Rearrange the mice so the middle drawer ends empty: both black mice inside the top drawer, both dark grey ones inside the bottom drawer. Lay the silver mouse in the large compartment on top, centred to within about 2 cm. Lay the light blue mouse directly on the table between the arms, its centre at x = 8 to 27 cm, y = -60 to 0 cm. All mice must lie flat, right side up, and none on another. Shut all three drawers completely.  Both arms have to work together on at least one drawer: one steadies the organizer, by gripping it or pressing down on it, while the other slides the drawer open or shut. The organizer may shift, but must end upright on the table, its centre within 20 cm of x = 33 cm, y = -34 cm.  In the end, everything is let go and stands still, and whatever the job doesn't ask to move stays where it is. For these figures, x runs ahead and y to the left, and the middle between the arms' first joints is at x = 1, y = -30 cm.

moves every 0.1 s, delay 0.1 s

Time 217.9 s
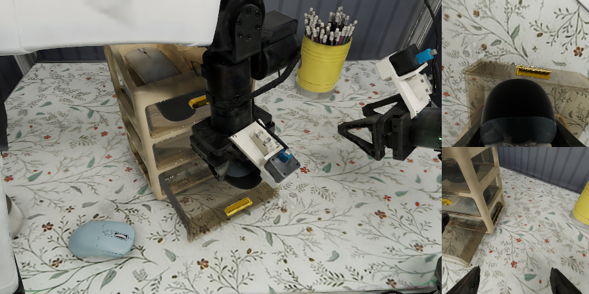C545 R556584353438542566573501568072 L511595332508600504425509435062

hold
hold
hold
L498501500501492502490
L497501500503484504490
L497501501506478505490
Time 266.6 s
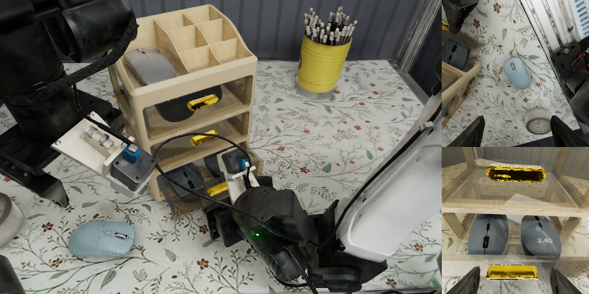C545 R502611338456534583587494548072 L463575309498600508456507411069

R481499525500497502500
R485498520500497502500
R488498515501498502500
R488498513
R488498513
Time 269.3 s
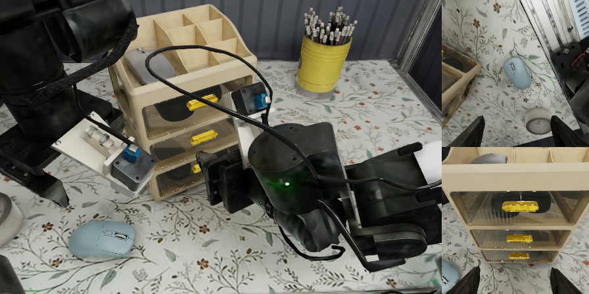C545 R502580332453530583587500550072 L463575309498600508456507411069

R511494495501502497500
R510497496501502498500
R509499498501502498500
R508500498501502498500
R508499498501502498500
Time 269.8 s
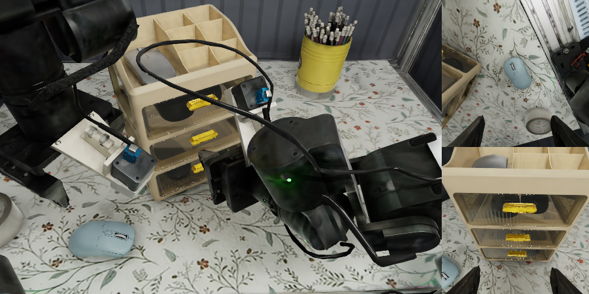C545 R503579331453532582587498550072 L463575309498600508456507411069

R508499498
R507499498
R505500499
R503501500
R502502500
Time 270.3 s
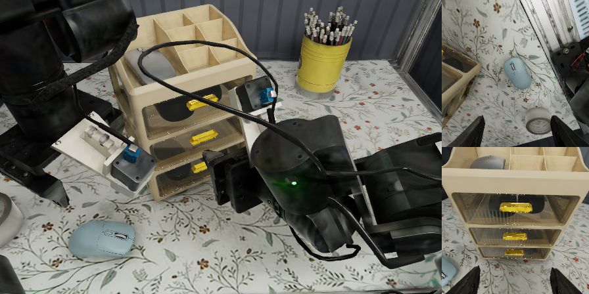C545 R505578331455532583587496549072 L463575309498600508456507411069

hold
hold
hold
hold
hold
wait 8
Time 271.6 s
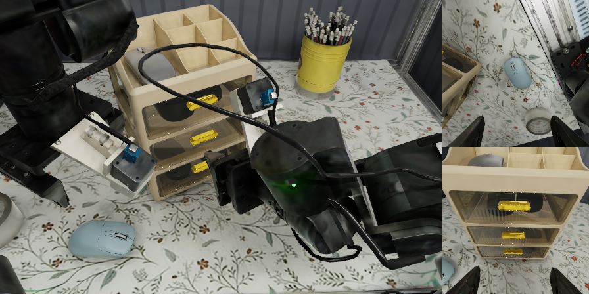C545 R506578331456532584588495548072 L463575309498600508456507411069

done
